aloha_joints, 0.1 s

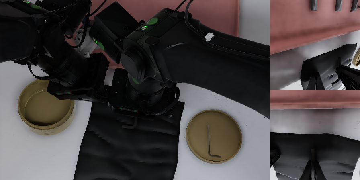R joints 44 119 87 -53 0 52, 292 -24 23, 4 7 -100, -16 -98 -7, 4. L joints -27 118 78 -39 30 -20, 322 39 18, -10 -51 -85, -15 -84 52, 0. Camera 3 1 701, 44 -3 -90, -1 -100 3
[-0.476, 2.068, 1.364, -0.679, 0.521, -0.356, 0.00, 0.761, 2.083, 1.517, -0.924, 0.005, 0.915, 0.05]

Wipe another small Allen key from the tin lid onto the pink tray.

[-0.477, 2.071, 1.368, -0.699, 0.500, -0.353, 0.00, 0.830, 2.030, 1.411, -0.918, -0.020, 0.987, 0.00]
